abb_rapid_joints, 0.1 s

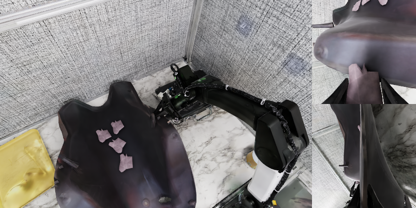R joints 2 111 84 -43 -61 47, 414 -148 179, 16 87 -47, -47 -35 -81, 11. L joints -48 40 38 -47 -34 40, 208 212 190, 77 -3 -64, -62 -26 -74, 50. Camera 152 -2 752, 46 -27 -85, -51 -86 -1
T_ROB_R: MoveAbsJ [1.9,110.9,84.5,-42.7,-60.7,47.3], vmax, fine, tool0;
T_ROB_R: g_MoveTo 10.8;
T_ROB_L: MoveAbsJ [-48.0,40.4,38.1,-46.7,-34.0,40.0], vmax, fine, tool0;
T_ROB_L: g_MoveTo 50.2;

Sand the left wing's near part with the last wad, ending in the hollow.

T_ROB_R: g_MoveTo 1.2;
T_ROB_L: MoveAbsJ [-37.3,33.0,35.6,-44.3,-20.7,52.8], vmax, fine, tool0;
T_ROB_L: g_MoveTo 11.1;
